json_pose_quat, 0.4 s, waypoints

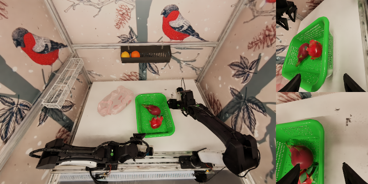R 361 -196 165, 67 24 -71, 9 -97 -24, 72. L 105 24 136, 55 -70 -46, -72 -12 -69, 73. Camera -105 62 864, 64 0 -77, -2 -100 -1
{"right": {"position": [0.361, -0.196, 0.165], "rotation": [0.129, -0.923, 0.003, -0.362], "gripper": 0.072}, "left": {"position": [0.105, 0.024, 0.136], "rotation": [0.004, 0.537, -0.663, 0.521], "gripper": 0.073}}

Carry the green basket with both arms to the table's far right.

{"right": {"position": [0.415, -0.169, 0.083], "rotation": [0.103, -0.959, -0.006, -0.263]}, "left": {"position": [0.150, -0.017, 0.085], "rotation": [-0.079, 0.577, -0.696, 0.420], "gripper": 0.072}}
